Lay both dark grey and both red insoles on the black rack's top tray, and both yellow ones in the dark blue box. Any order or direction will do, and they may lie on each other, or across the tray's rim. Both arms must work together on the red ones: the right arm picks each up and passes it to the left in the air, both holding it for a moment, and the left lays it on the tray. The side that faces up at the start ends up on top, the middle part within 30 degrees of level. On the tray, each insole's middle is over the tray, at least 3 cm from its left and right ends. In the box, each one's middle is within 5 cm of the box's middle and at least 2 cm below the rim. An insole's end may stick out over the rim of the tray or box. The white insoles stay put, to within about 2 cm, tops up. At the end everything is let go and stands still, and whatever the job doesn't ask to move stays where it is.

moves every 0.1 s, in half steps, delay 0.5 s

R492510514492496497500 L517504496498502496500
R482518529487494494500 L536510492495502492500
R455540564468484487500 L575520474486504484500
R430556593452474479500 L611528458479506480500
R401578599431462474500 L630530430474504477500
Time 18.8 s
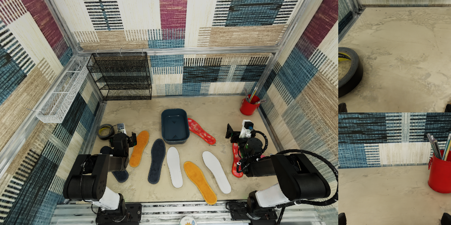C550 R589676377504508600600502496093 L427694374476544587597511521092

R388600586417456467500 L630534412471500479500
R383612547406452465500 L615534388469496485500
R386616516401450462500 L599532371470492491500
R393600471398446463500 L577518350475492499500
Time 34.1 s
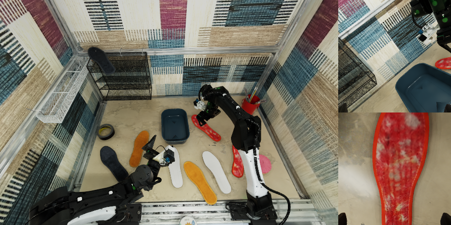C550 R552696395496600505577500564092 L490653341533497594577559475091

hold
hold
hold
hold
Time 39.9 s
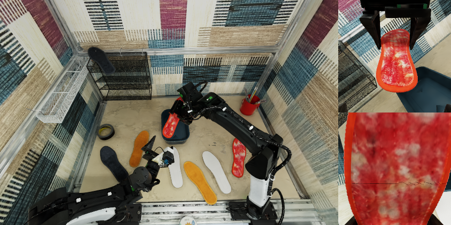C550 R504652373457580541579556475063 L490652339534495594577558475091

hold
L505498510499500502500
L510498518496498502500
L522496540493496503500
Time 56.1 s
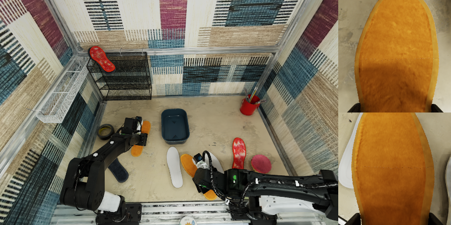C550 R532683312471584546586502551064 L458690372509584553599499484065

R498486503 L626486529505476503490
R492486505504500505490 L585490515505478503490
R491484506505500508490 L551492508505480503490
R491484506505500508490 L516492505505482503490
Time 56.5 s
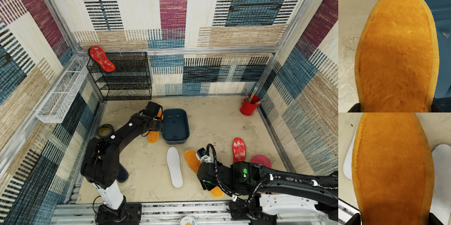C550 R536676311478587544586497550064 L480685384504587550600500492065

R491486506506500506490 L496488510505486503490
R491490506 L494488510505490503490
R494496506 L495486511506492501490
R497498505 L497488512506494501490
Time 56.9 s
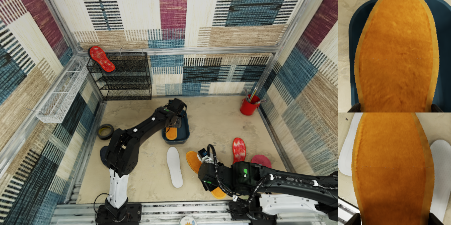C550 R537676311478587544586496551064 L500686386502586550600500496065

L497488512506494501490
L498490511504494500490
L499494506
hold
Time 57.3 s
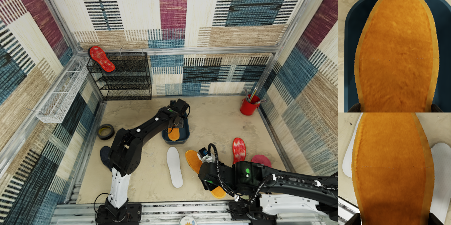C550 R536674311476586544586498550064 L500686386500587550600501500065

hold
hold
R501504498
hold
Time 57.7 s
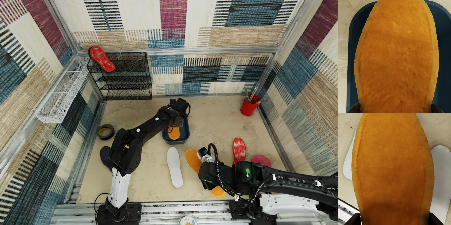C550 R536674312476586546587498550064 L500684387498585552600501503065

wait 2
L504510505
L507520507
L514546516
L519564526
L520576529
L517582525
L512576515
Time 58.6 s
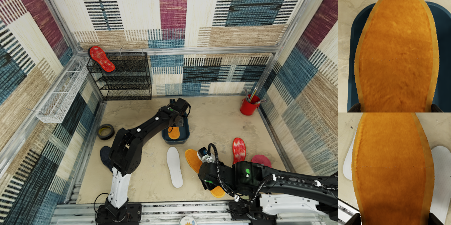C550 R536674312476585546586498550064 L499685387497586551600502503065

L506572509
L504566505
L504562505
L504552505
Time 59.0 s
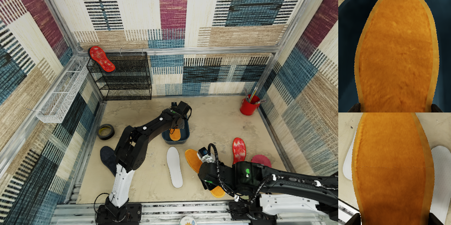C550 R536674312476585546586497550064 L502696390496586551600502503065

L504542505
L502528504
L501518503
L500508500503500499517
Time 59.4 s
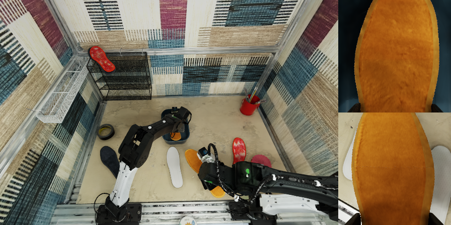C550 R536674312476585546586497550064 L502707391496586551600502503065

L498502499502500501517
L498496499500500500516
L497492498
L498480499
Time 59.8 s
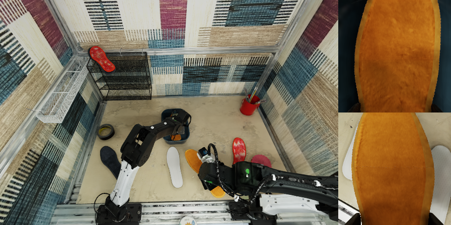C550 R536674312476586546586497550064 L503711391497586551600501503065

L498468499
L501432498
L499398497
L488358485
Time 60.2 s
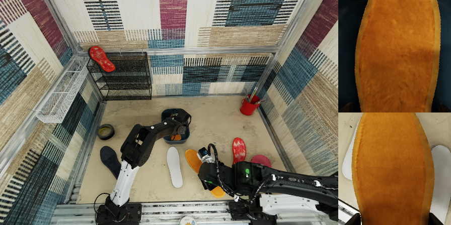C550 R536674312476586546586497550064 L503711391497586552600502504080

L476324474507498497500
L446314450508492498500
L424320434509486501500
L393352410507478504500
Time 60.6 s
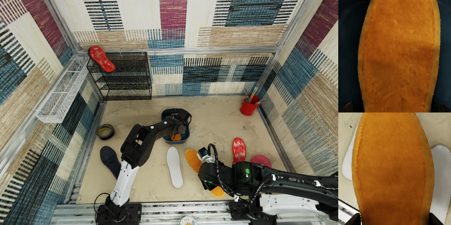C550 R536674312476586546586497550064 L502708391495587550600503503080

L372386392502474508500
R488494511498504499490 L357418378498472511506
R476486523498506499490 L355428377500470512506
R445470555499514502490 L356438372503470511507
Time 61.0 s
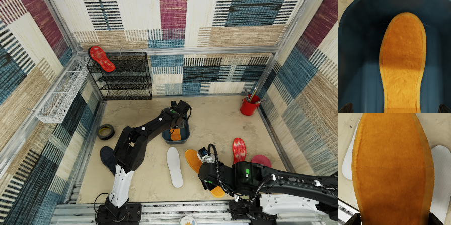C550 R536674312476586546586497550064 L499683387496585553600501506080

R419450584500522507490 L357444371505470510500
R402450616502528508490 L350462362507468511500
R396460633502528508490 L345478359506466513500
R405478648500528507490 L345508363508464514500
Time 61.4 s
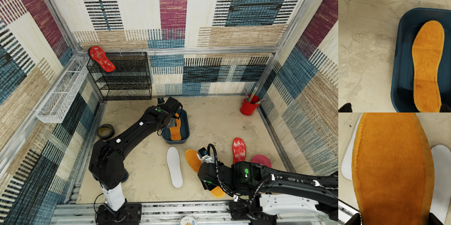C550 R535675312479587545586495550064 L480666371487583554598504518085

R414490656500528507490 L348530373508464514500
R431506660500526507490 L356560380509462515500
R440520661500524507490 L364574385509462515500
R458536662501524506490 L381590395511462516500
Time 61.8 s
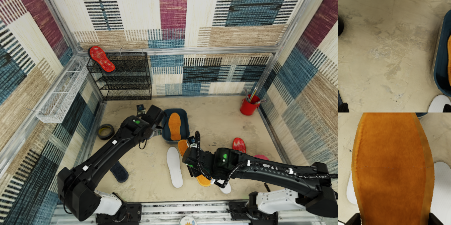C550 R522671328486587548592494538064 L459658351476580555594506533089

R468544664501524506490 L395596404513462517500
R483550652501522506490 L433602437517460518500
R495550641500520507490 L463602468523456517500
R502536603500514507490 L502588501536460518500
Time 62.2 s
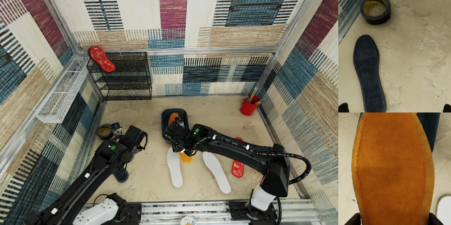C550 R510673353494586550597494522064 L437665331461576553586509550089

R499522573502508508490 L524576518550466517500
R496506540503502507490 L523544519556474512500
R491494522503500507490 L514520516559480504500
R488490516503498507490 L501500510548484495500
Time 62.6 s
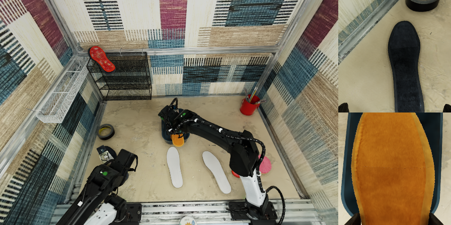C550 R507683378501586550599494508064 L425682318446570547574514565089

R489492514501500506490 L491494504533490497500
R490496513 L486494496516494501500
R493496512 L484496492507498504500
R497500505 L485498490503500507500
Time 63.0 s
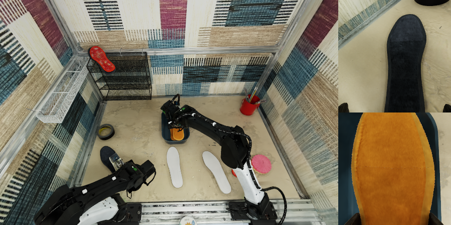C550 R509687386503586550600494504064 L430693320434556549566512574089

L485498490500500507500
L487498490499502506500
L491498492
L493498493
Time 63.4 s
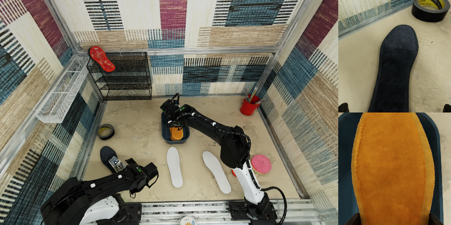C550 R507686387502586552600496504064 L431693321434552554562499578089

L495500497
hold
hold
hold
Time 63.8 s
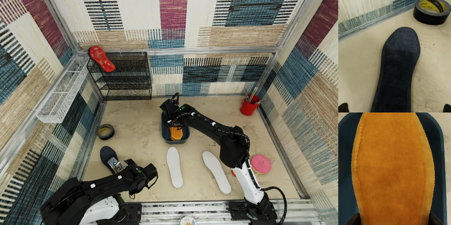C550 R506686387501586551600497504064 L430693321433550554562498578089

R499510506 L497514498496500500500
R498520511 L497526498494500499500
R496546518502498501490 L494554499491500492500
R492564528 L496576502491500485500
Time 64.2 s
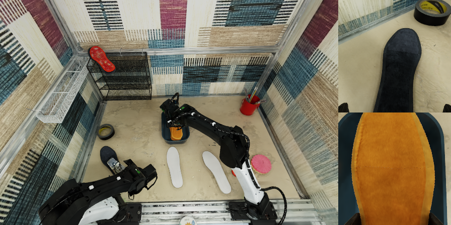C550 R507686387501586551600497504064 L429693320433550554563499578089

R495580527 L501590506493502481500
R495590523 L511590512494506480500
R498588515 L521576520499506478500
R495580511 L526562523504504479500
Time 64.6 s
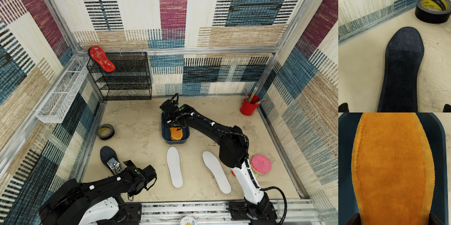C550 R506688388501586551600496505064 L428695319432550553563504577089

R495566508 L529546525507504481500
R496560510 L526536523508502484500
R497548508 L525536513503500480500
R500540507 L524536508499500478500
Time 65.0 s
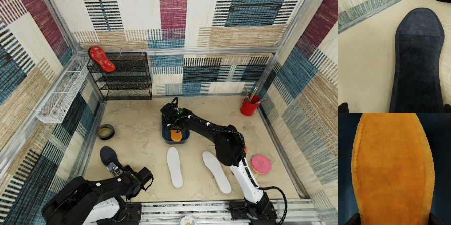C550 R506701390501587550600495505064 L424708317432555549563509577089

R501528506 L522534502495500478460
R502520504 L522532499492500479460
R503512502500500500518 L516528493487500483460
R507508500500500500518 L514526490486500484460
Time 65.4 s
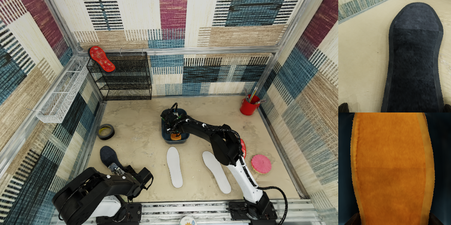C550 R505710391501586550600496505064 L424710320432550553564506576089

R507502500498500499517 L514516492486500484460
R506498499 L517504496487500483476
R506486499 L521470504490500482494
R504474500 L526440511493502484500
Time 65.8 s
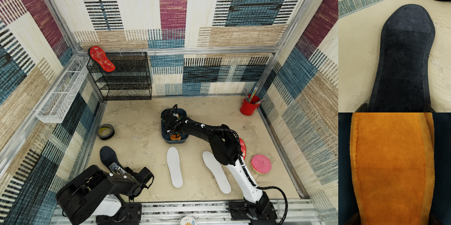C550 R505712391500586552600497505064 L425711321434550555565501576042

R504444500 L532404527499508490500
R506418499 L537388532498516496500
R519384493 L549370542499526502500
R529354487 L562354552504534505500
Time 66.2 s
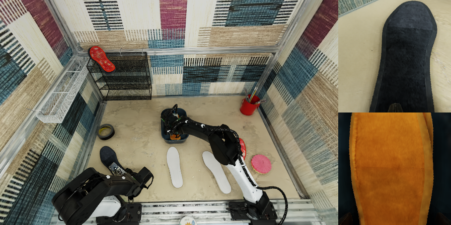C550 R505712391500586551600497505081 L426710320436555553565502576000

R568350478496504500500 L564340552508538505500
R600352475494508501500 L560332547515538507500
R640388465488512500500 L546326531518538509500
R662428455483512497500 L537320521521536508500
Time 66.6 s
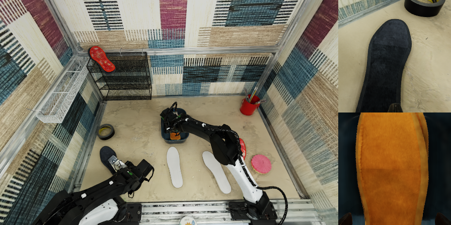C550 R505705392501587550600496505081 L432692327442555560569494572000

R673468434477512495500 L523320512521532508500
R668484423474512496500 L516320508522530507500
R658490405474512500500 L522340533520526505500
R648486399479512503500 L532360558517524506500
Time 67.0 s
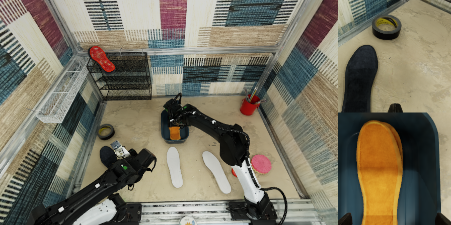C550 R516686390502587549600497502081 L441667335454550573582491557000

R635492389480510506500 L543374609521522508500
R624500384481510507500 L554380652525524506500
R612512374480510509500 L549376674534526509500
R607524362479512508500 L540358678545530511500
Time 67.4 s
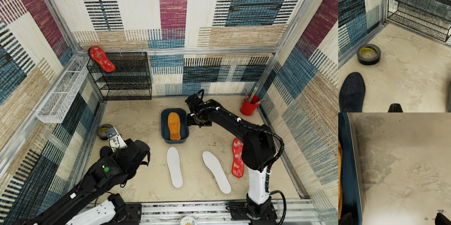C550 R544684381510593535599493492081 L444640336465540585590489543000

R596534350478512510500 L520344661553530517500
R587542345479514511500 L502322640561528519500
R568544354481512512505 L504338604559524515500
R550544366483510513505 L507362575551522513500
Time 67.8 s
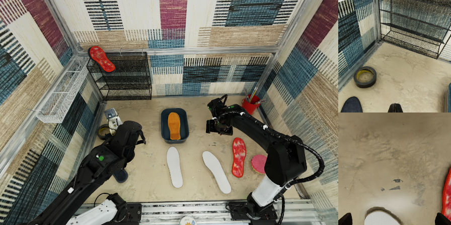C550 R567684364510596524598494483081 L445628354462535586591498541000

R529536400486506510500 L516392543541518507500
R516528425490502508500 L517408525535516501500
R504518455494500506500 L515418514531512496500
R501510472 L513426510528510494500
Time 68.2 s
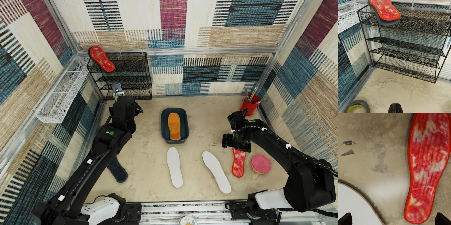C550 R583691341508599513596495474083 L442617376465520591593505535000

R498506480 L511432509526510493500
R500506481 L511432509527510491500
R500506481 L510440506524508491500
R500506481 L508456505519506493500
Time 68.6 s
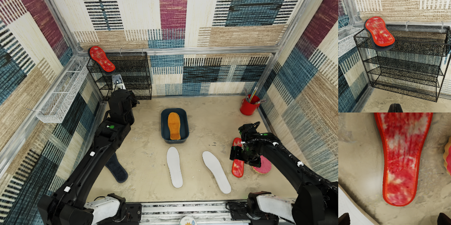C550 R587695330506600507595497470085 L443612380467513594594509532000

R500504486 L505472503512502496500
R501502491 L503486502507502497500
R501500494 L501496503
R500500496
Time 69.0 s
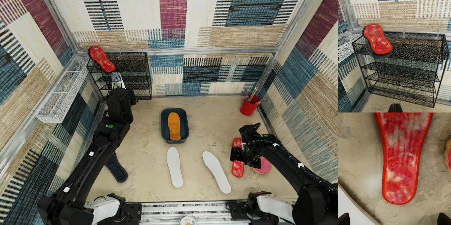C550 R587695329505600507596497471085 L443607381470508595595506529000

hold
hold
hold
hold
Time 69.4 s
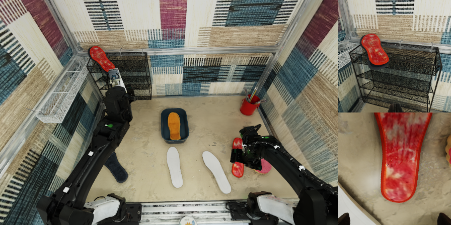C550 R587695328504600507596498471085 L444603381472503596596502528000

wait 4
R502510504 L503520495495500497514
R506520506501500503500 L507538493491500492506
R510544514503502507500 L516586482480500483510
R513564525505502508500 L522630472468500475500
R513576529506502509500 L527664453460498470516
R508576536508500510500 L523670441457494466511
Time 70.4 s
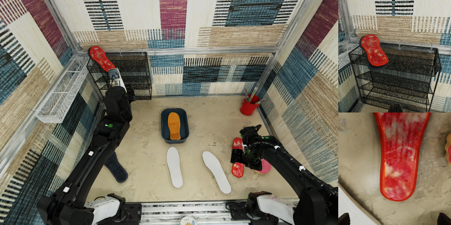C550 R587696327504600506596498471085 L444603381472503596596502528002

R506562536512498507500 L513670423457488466518
R501550536513498506500 L505672413457482466512
R499536532512498503500 L494672400457476471518
R497530527510498504500 L488672391458472474512
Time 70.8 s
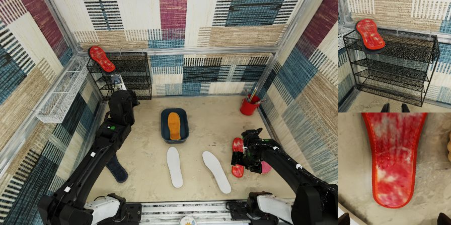C550 R589704326502600503595499468085 L447618379474516595596496527016

R495520523506498501500 L475666381459468479518
R493518519 L465660375460464485512
R485516521 L450648365463460491518
R480514525 L441642360467458496512
